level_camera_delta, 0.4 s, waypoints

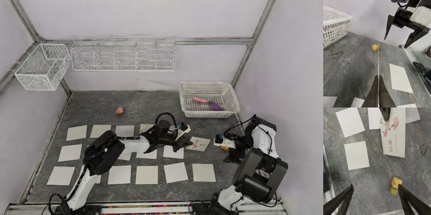R 315 772 352, -40 91 8, 18 -1 98, 91. L 153 797 411, 95 30 0, 10 -30 -95, 2. Camera 883, 1 78 63, 100 -1 0

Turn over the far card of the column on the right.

R510518453495504487501 L521491501393459513498
